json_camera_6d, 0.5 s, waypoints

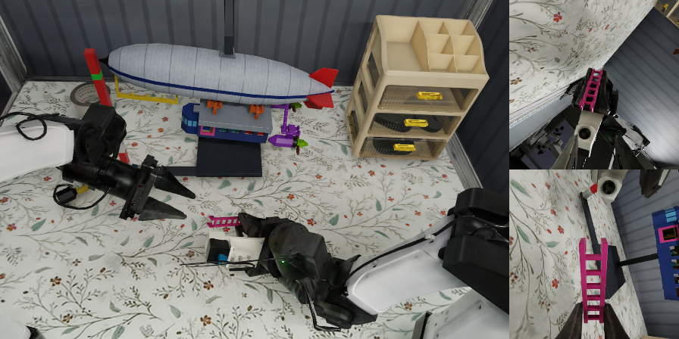R -22 98 702, -56 -40 72, 26 -92 -30, 17. L -122 60 654, 89 39 23, 43 -89 -16, 33. Camera 696, 5 -63 -78
{"right": {"position": [-0.022, 0.098, 0.702], "rotation": [-0.785, -0.017, -0.620, 0.260, -0.916, -0.304], "gripper": 0.017}, "left": {"position": [-0.122, 0.060, 0.654], "rotation": [-0.145, -0.241, 0.960, 0.433, -0.887, -0.157], "gripper": 0.033}}

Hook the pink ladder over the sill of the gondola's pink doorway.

{"right": {"position": [-0.041, 0.064, 0.707], "rotation": [-0.612, -0.311, -0.727, 0.622, -0.757, -0.200], "gripper": 0.001}, "left": {"position": [-0.191, 0.064, 0.633], "rotation": [-0.155, -0.495, 0.855, 0.561, -0.756, -0.336], "gripper": 0.034}}
